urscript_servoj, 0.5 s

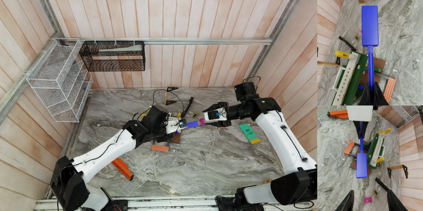R joints 8 81 86 -65 -43 -92, 300 -151 278, 25 73 -64, 86 14 50, 50. L joints -45 83 71 -33 5 40, 284 1 213, 44 -57 -70, -89 -19 -40, 7. Camera -123 71 887, 63 -2 -78, -2 -100 0
servoj([0.1352, 1.4210, 1.4923, -1.1325, -0.7478, -1.6068]) # right
rq_move(118) # right
servoj([-0.7901, 1.4568, 1.2471, -0.5688, 0.0907, 0.6924]) # left
rq_move(235) # left

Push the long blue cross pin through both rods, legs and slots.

servoj([0.1363, 1.4289, 1.4999, -1.1601, -0.7743, -1.6127]) # right
rq_move(116) # right
servoj([-0.7792, 1.4959, 1.2817, -0.4286, 0.1720, 0.7754]) # left
rq_move(255) # left
